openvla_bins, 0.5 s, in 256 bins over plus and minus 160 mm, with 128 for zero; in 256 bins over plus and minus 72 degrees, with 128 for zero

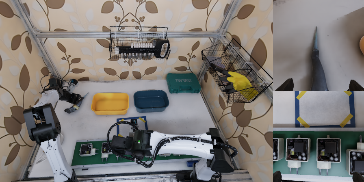R -19 259 700, -12 23 97, 99 2 11, 94. L -413 43 981, 24 11 97, 92 30 -26, 75. Camera 867, 2 -65 -76

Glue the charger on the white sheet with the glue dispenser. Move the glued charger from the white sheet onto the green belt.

128 128 129 128 128 128 255 128 128 128 128 128 128 202
